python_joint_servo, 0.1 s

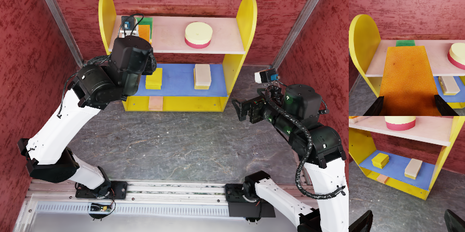R joints 21 46 79 -57 -4 -1, 210 -209 401, 82 38 -42, 42 -91 0, 90. L joints -52 82 116 -60 -49 -21, 296 130 498, 96 1 -29, 1 -100 1, 56. Camera -191 22 923, 53 -1 -85, 2 -100 2
right.servo_j([0.375, 0.805, 1.372, -0.993, -0.067, -0.010])
right.gripper.move(0.090)
left.servo_j([-0.899, 1.434, 2.030, -1.044, -0.855, -0.367])
left.gripper.move(0.056)

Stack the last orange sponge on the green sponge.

right.gripper.move(0.091)
left.servo_j([-0.903, 1.433, 2.027, -1.055, -0.875, -0.369])
left.gripper.move(0.046)
